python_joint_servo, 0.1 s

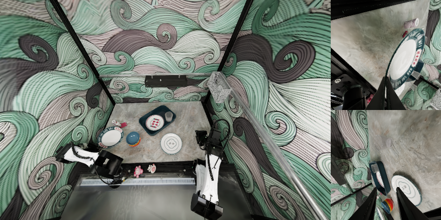R joints -23 36 41 -51 -28 64, 212 -307 202, 75 19 -63, -62 -15 -77, 41. L joints 75 59 52 -82 33 4, 125 412 167, 54 -14 -83, 77 -30 56, 4. Camera -135 -70 894, 65 0 -76, -1 -100 -1
right.servo_j([-0.405, 0.625, 0.714, -0.898, -0.483, 1.113])
right.gripper.move(0.041)
left.servo_j([1.317, 1.035, 0.900, -1.424, 0.579, 0.071])
left.gripper.move(0.004)

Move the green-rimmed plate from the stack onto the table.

left.servo_j([1.385, 1.103, 0.866, -1.466, 0.630, 0.156])
left.gripper.move(0.000)
